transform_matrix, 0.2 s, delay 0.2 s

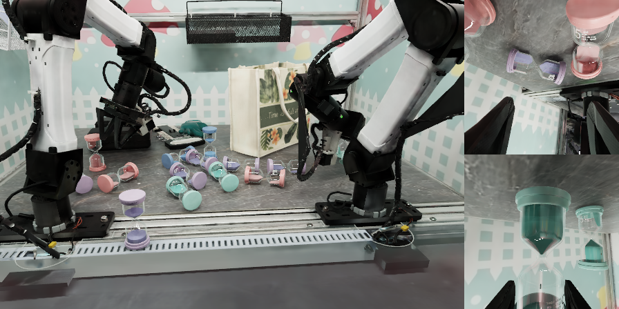R 229 -368 103, 43 -71 -56, 85 52 -1, 42. L 223 248 110, -21 37 -90, -70 -70 -13, 60. Camera -560 28 346, 94 -9 -34, -9 -100 0
right matrix: -0.295 0.854 0.428 0.229 0.476 0.520 -0.709 -0.368 -0.828 -0.006 -0.560 0.103; gripper: 0.042
left matrix: 0.678 -0.705 -0.208 0.223 -0.611 -0.698 0.374 0.248 -0.409 -0.127 -0.904 0.110; gripper: 0.060

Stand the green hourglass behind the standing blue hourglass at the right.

right matrix: -0.270 0.860 0.434 0.228 0.427 0.510 -0.746 -0.375 -0.863 -0.016 -0.505 0.090; gripper: 0.000
left matrix: 0.751 -0.574 -0.326 0.208 -0.506 -0.818 0.272 0.237 -0.423 -0.039 -0.905 0.087
